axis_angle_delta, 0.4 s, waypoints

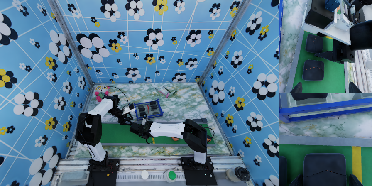R 222 14 53, 50 -9 -86, 0 -99 10, 64. L 245 126 142, -27 -76 -59, -89 -3 45, 65. Camera -112 64 893, 63 0 -77, -1 -100 -1

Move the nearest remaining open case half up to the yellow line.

right position: 0.2 -0.6 6.0; rotation: 0.15 0.77 0.61 1.3; gripper: 6.4
left position: 0.0 0.0 0.0; gripper: 6.6
